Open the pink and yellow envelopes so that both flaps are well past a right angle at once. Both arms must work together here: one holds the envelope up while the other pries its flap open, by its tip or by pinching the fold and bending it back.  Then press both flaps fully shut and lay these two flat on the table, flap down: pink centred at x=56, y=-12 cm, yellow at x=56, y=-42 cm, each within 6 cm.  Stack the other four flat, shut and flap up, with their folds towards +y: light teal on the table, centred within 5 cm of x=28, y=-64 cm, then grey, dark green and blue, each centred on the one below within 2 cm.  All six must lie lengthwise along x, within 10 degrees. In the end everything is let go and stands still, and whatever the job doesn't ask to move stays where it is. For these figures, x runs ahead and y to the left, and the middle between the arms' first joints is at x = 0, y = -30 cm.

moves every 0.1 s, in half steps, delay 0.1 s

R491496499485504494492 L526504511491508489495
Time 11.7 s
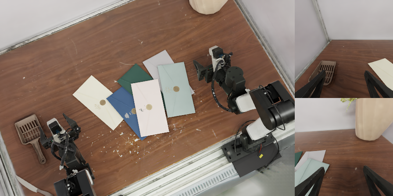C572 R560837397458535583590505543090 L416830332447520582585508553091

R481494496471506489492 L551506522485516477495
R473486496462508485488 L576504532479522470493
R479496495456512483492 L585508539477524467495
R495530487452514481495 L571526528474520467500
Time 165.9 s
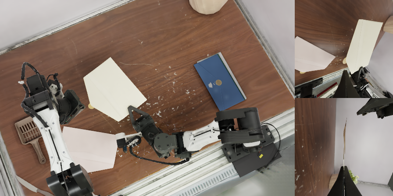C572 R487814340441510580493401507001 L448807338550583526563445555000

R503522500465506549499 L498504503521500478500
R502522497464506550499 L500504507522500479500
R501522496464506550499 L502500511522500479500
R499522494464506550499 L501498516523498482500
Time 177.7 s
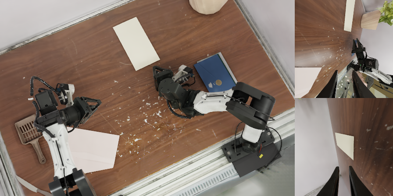C572 R511835383462548579515588455023 L459814343568557546548418531035

R519512494498504489500
R516510494499502492500
R512508497500502493500
R507506497
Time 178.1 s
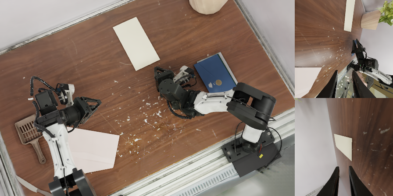C572 R513836383465549580518587454023 L459814343568557546548418531035

R503504500
hold
hold
hold
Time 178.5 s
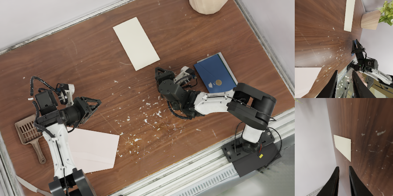C572 R514837383466550580518587454023 L459814343568557546548418531035

R499496502 L498516496500508514505
R499490502 L495532489499516529505
R499490502 L493546485501522540508
R499490502 L490554486501526547506
R496490502 L490558486501528550508
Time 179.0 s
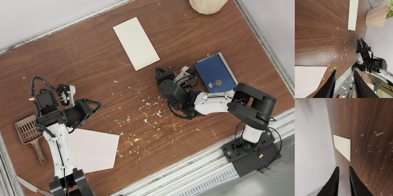C572 R514837383466550580519587454023 L458818341562567542562426527044

R496490502 L489564485500528552505
R496490502 L487568483500528552508
R496490502 L487572481497528552505
R496490502 L486568482499530553508
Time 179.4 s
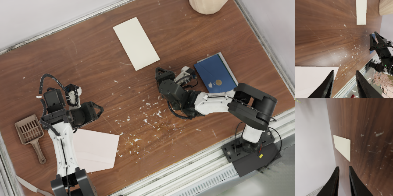C572 R514836382466550580519587454023 L457826338550580533580443517054

R496492502 L485564487503530554505
R496494502 L481562489503528554508
R496494502 L481560489505528555505
R496494502 L479552495508528555508
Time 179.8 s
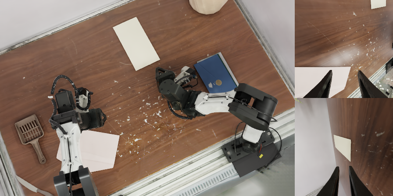C572 R514836382466550580519587454023 L457837334534591525593464504063

R496496502 L480548498509528556505
R496496502 L477546501509528556508
L478546504509526556505
L479528509510518541500
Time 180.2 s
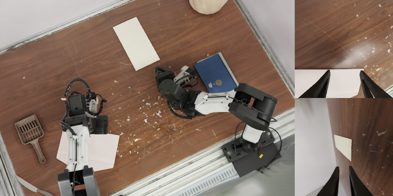C572 R513835383466549580519587454023 L456846331513597522599490487073

L480524510510510527500
L483520513508504516500
L489524509507502510500
L493522507505500506500
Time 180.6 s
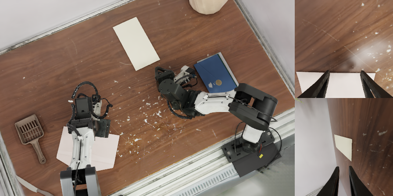C572 R513835383466549580519587454023 L454849331506597524599498483073

L495524507504500505500
L497524505
L497526505
L497530500
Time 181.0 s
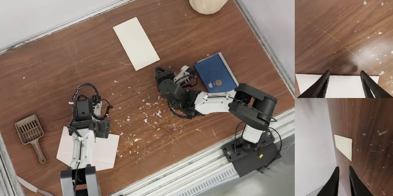C572 R513835383466549580519587454023 L454851331506596526599499483073

L497530500
L497526500
L498518503
L498516503
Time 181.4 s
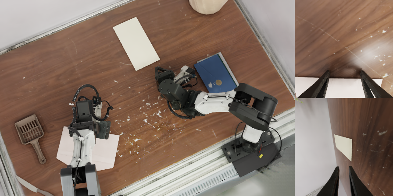C572 R513835383466549580519587454023 L454853331506596526599499483073

L499514502
L498514499
L498516499
L498514499
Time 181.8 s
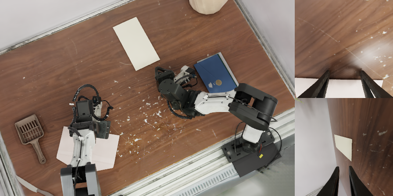C572 R513835383466549580519587454023 L454853331505596526599499483073

L500512497
L500512497
L500512497
L500512497
L500512497
L500512497
L500512497
L500512497
L500512497
L501504496
L501498491
L501498481499504502500
L499498470499508502500
L499500453496512502500
L499500440494514501500
